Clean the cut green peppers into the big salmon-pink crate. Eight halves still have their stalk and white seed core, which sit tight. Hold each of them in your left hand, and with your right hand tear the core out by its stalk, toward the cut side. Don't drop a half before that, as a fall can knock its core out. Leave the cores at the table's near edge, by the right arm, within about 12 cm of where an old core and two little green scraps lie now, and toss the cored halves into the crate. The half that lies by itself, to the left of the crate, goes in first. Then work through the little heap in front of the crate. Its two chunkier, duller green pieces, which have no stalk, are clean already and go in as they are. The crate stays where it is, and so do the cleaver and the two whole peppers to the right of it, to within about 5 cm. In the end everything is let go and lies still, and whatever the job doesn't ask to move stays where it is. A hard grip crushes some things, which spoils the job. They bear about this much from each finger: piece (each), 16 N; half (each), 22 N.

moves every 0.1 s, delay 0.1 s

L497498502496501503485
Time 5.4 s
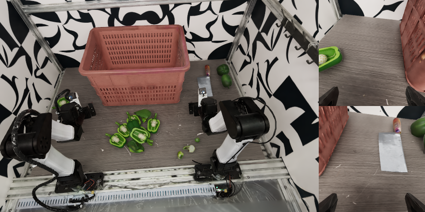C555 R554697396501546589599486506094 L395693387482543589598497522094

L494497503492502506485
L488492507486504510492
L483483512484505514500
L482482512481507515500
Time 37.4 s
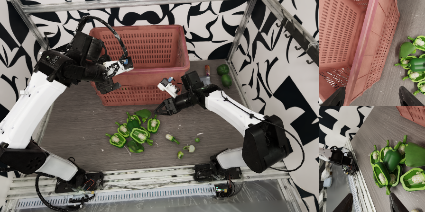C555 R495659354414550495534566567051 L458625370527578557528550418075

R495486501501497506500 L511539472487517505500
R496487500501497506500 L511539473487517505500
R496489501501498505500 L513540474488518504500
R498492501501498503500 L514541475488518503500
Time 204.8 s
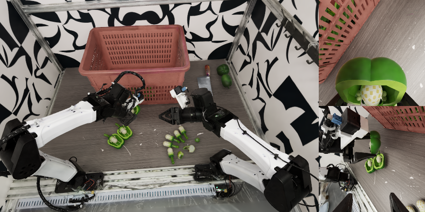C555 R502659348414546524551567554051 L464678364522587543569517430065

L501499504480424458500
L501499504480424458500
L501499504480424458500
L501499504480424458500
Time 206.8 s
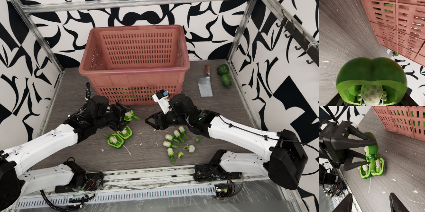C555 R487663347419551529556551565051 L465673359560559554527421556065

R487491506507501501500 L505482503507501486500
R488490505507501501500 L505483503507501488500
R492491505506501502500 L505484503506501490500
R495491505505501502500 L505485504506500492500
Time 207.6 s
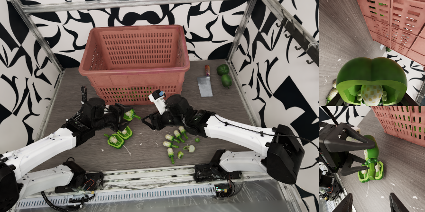C555 R484663348420551532557546568051 L466671359566551556519417553065

R497495502 L502491503503500497500
R498497501 L501495502
L501497501
hold
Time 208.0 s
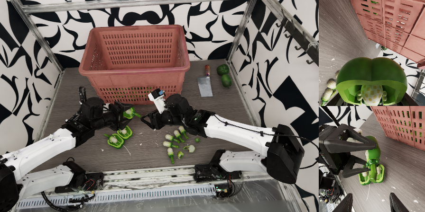C555 R483661349419548534556546569051 L467668360568546557516415550065

hold
hold
L499502500
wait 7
L500502499
hold
hold
hold
hold
R495503505499498500500
R490506509498496500500
R485508512498495500500
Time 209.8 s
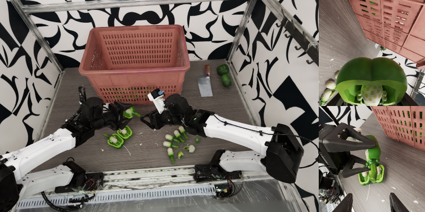C555 R482663349420550532556546569051 L467668360568546558516415550065

R484506512499495501500
R484502509500496503500
R485499507501497504500
R490497505501498504500
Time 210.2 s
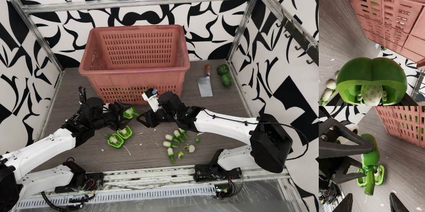C555 R477667352420552529555546570051 L467668360567546557516415550065

R490497504501498503500
R491497504501498503500
R490499504501499503500
R491501502
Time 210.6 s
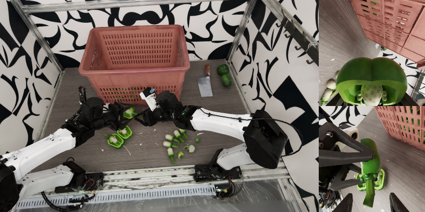C555 R475667354419551529554546570051 L467668360567546557516415550065

R490501502
R490501502
R492500503
R495498502
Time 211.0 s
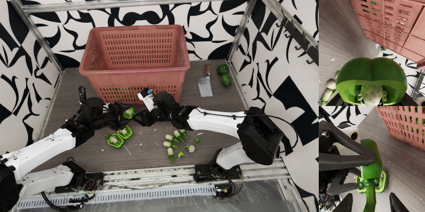C555 R472669354419551528553546571051 L467668360567546557516415550065

R497497502
R498496502
R498497502
R499498502
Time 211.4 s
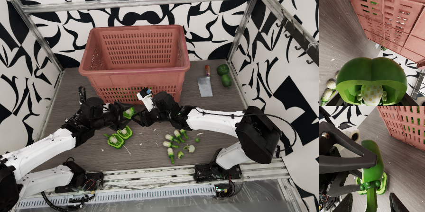C555 R471668355418550528553546571051 L467668360567547557516415550065

R499499501
hold
hold
hold
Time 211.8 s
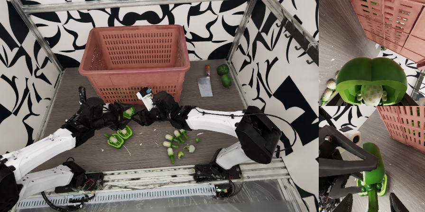C555 R471667355418549529552547571051 L467668360567547557516415550065

hold
hold
hold
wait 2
R501501500500499499460
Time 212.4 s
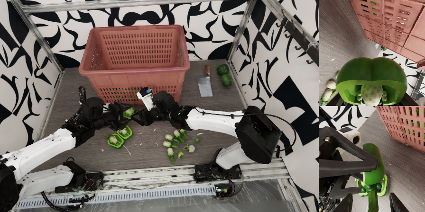C555 R471667355418549529552547571051 L467668360567547557516415550065

R501501499500499499460
R501501499500500499467
R500501499499500500485
R501501499499500500486
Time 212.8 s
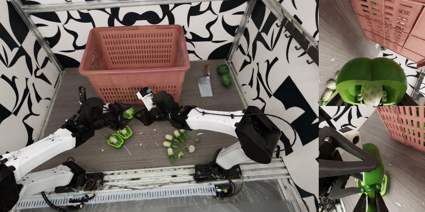C555 R471668355418549529553547571015 L467668360567547557516415550065

R500501499500499500486
hold
R500500497493496505490
R499498495488493510490
R497496491482489514490
R496495488479487517490
R496493486478485518490
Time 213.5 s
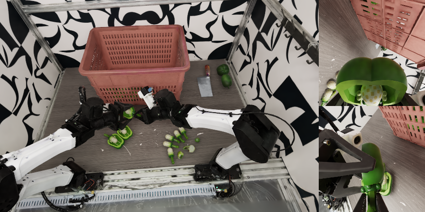C555 R471668355413545519545559567014 L466668360567547558516415550065

R495491484477484519490
R495488482476483518490 L501498500
R495487481477481518490 L502497500
R496488482484484514490 L502498500
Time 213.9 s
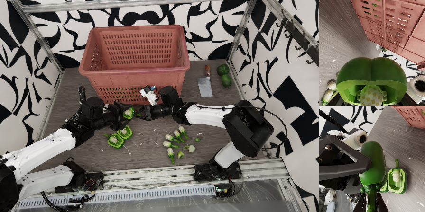C555 R470667354407536503532577555014 L466669360567547558516415551065

R498490485491489510490 L501498500
R500492488495493506490 L500497501
R502495492498495504490 L500498501
R502498494498496502490
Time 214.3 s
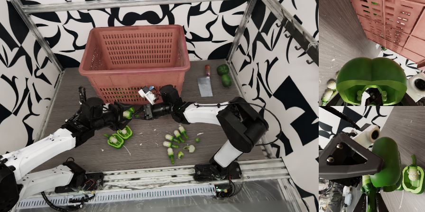C555 R469665351404528491520585549014 L467668360567547557516415550065

R503500495499497502490
R503501497
R503501499
hold
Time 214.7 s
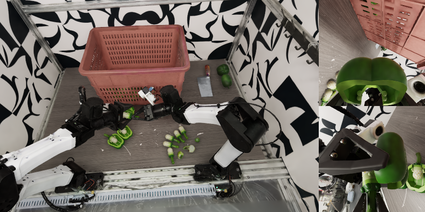C555 R469665349404526488517586549014 L467668360567547557516415550065

hold
hold
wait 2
R511499494506500497490
R522498488512500494490
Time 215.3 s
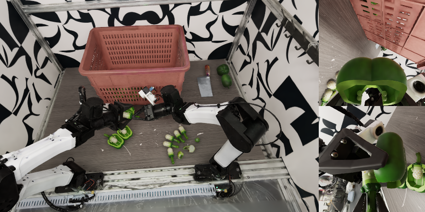C555 R469665350404526488517586549014 L467668360567547557516415550065

R535498482518499491490
R541498481523499488490
R531506487517499489490
R529521492510506483490 L498485502502499503500
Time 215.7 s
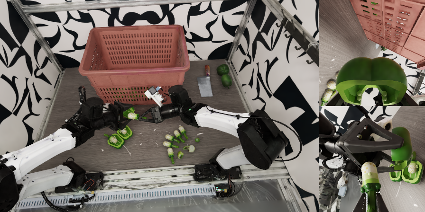C555 R479659345405530492518575564014 L467668360567547557516415550065

R530533495503512479490 L497471505504499506500
R532534498501516478490 L495457507506498509500
R530528500502516480490 L495450507508498511500
R527526502502515482490 L493455504507498514500
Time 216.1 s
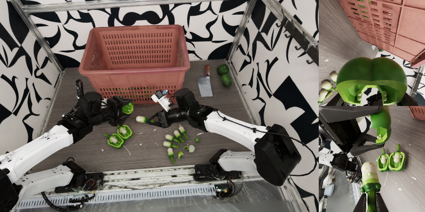C555 R488663344410543505535566567014 L466656363565545561518413545065

R521525502500512485490 L492475501503499513500
R521525501500512485490 L490478501502498514500
R522523501501513485490 L490479502501498515500
R524522500502514485490 L491470504502498516500
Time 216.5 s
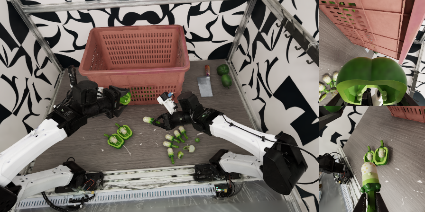C555 R493668345416552514548561563014 L465645364560547565525412541065

R520518500501512487490 L493475503503499514500
R521519501500512487490 L492477504502499515500
R522520501500513486490 L490480506501499517500
R525522500501515485490 L491472509502498518500
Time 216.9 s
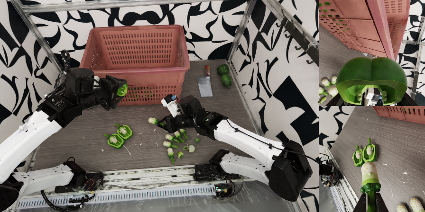C555 R499672345424560526561553559014 L464631366554550568534414537065

R522518500500512488490 L492478507502499515500
R524519501501514487490 L490481511503499517500
R526520502501516486490 L488485517502499520500
R528521501502517485490 L488482524503498522500
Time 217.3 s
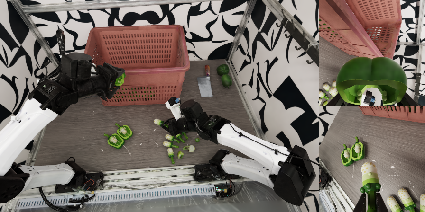C555 R504675345433565535571545553014 L463620370548552570544416533065

R531521502502518485490 L487487531504498523500
R533521504503519484490 L483495537504497524500
R533520504503519484490 L482501539503498524500
R532519504503519485490 L483509541502498523500
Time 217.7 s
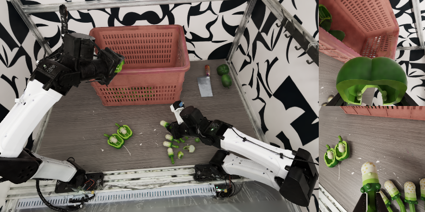C555 R509679345443570544581537545014 L461614379539555574556422529065

R532518504504519485490 L485514542502499522500
R534518504504519485490 L485516542502499521500
R529514504504516488490 L488513533501499517500
R530512505504516488490 L488514533502500516500
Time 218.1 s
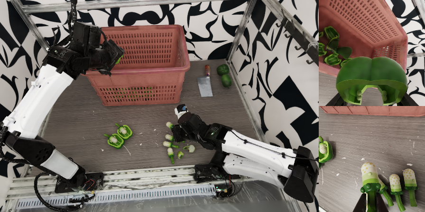C555 R515684345457574552590528535014 L458616393528560575568433528065

R530512504505516487490 L488514535502500516500
R532514503505517486490 L487516541502499516500
R529512503505515488490 L490513536502499513500
R531513504505516487490 L490515536502499513500
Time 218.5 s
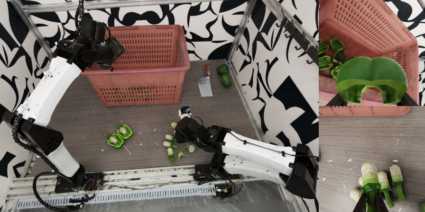C555 R521687345470575559595519524014 L455622405519563575577443528065

R532512504506516486490 L490513538503499514500
R533514503506517485490 L489511545504499515500
R530511503506515486490 L490510538504499513500
R533515503507517486490 L491508523502499509500
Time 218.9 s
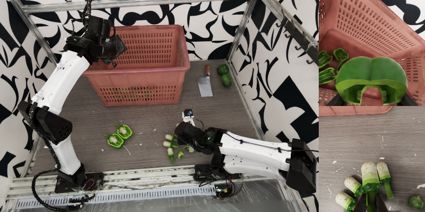C555 R526691346481575563598512515014 L454625414514563576582450527065

R535518504509518485490 L492503510501499506500
R531525503508515486490 L493497505502498504500
R525523505507511490490 L494497505502498503500
R516517506508507495490 L494499504501498503500
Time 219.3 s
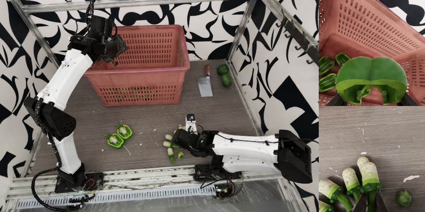C555 R532698346497575567600501503014 L453627417512564576584453526065

R511517503504503497490 L494500504501498503500
R508519498501501496490 L495500504501498502500
R505519495498500497490 L496502503
R502519492496499498490 L498502503
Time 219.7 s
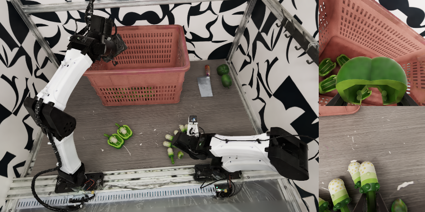C555 R535703348502570572600500497014 L452626418509563577585454527065

R502515494 L500502502
R502509497 L501502501
R504511496 L501500500
R505511495500499496490
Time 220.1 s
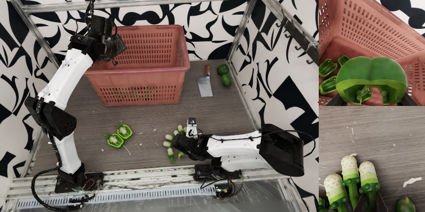C555 R534705348501570571600502497014 L451627418508563577585455528065

R506511494499499496490
R507510493498499495490
R508509493497499495514 L500500500500501500528
R508509492496499495506 L500500500500501500528
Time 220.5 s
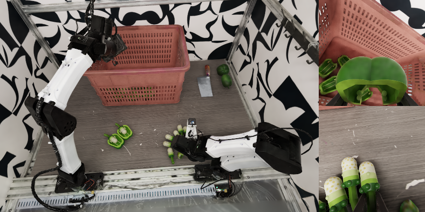C555 R533706348501568573600503497014 L451627418508563577585455527076

R508509492496499495500 L500500499500500500517
R508504496499500495500 L500501498
R508501499500501495500 L500502498
R507499501501501496500 L500502498
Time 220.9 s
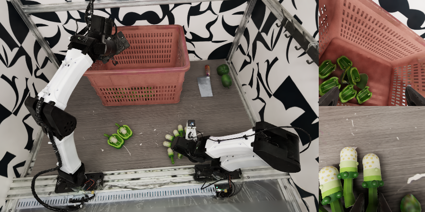C555 R534708346500572570600501499019 L452626419509562578585455527092

R505498501502501497500 L500502498
R504497502 L500502498
R503497502 L500502498
R502497503 L500502498
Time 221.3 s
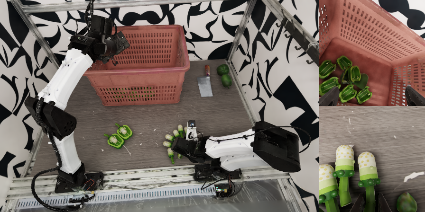C555 R535709345503572569600498498019 L452626419509562578585455527092

R501497502 L500502498
R499498502 L500502498
R499498502 L500502499
R499499501 L499502499
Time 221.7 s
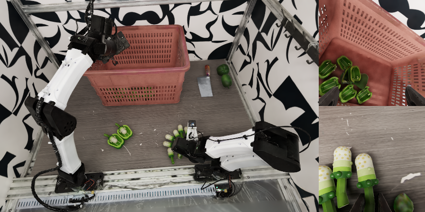C555 R536708346504571570600497498019 L452626419509562578585455527092

R498499501 L499502499
R498499501 L500501499
L500501499
R498499501
R498499501
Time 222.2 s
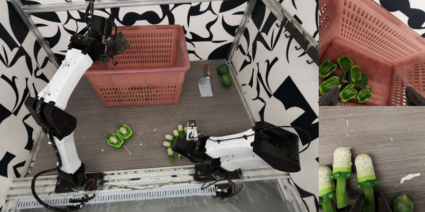C555 R536708346504571571600497498019 L451627419508563577585455527092

R498499501
R498486501 L500498486499500499482
R498471502 L500496471497500499482
R494464503498497502532 L499493458497500499489
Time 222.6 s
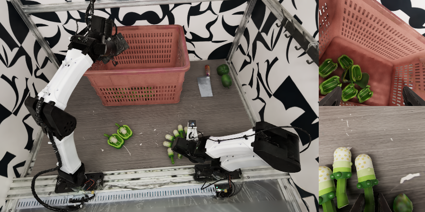C555 R535705346503570571600499498019 L451630417507565575585457529075

R493465502496494502532 L500483450498500498500
R496475499493492499518 L500479448499500497500
R499488495492491496500 L499484461
R493491495491489499500 L498494462498499498500
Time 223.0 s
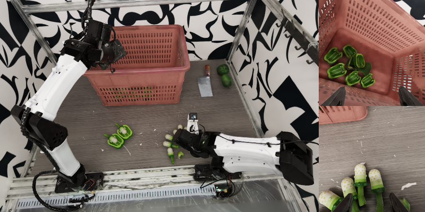C555 R532694349496569572600505501051 L452624402510566575584455529075

R488491496491486502500 L498502461496499499500
R482488498491484506500 L499505454494499499500
R482489498492486506500 L499500463496499498500
R479488498492484507500 L497503464496498498500
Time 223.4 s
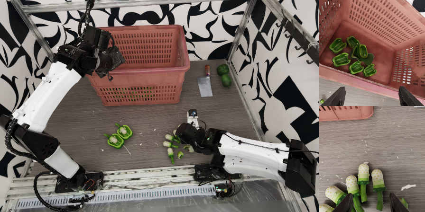C555 R532691349490573568600507508051 L452625392510569572584455531075

R476486498493482508500 L497511463495498499500
R473482499493481511500 L498519457493498500500
R475484498495484510500 L499514467495498500500
R473482499495483511500 L497518472493495502500
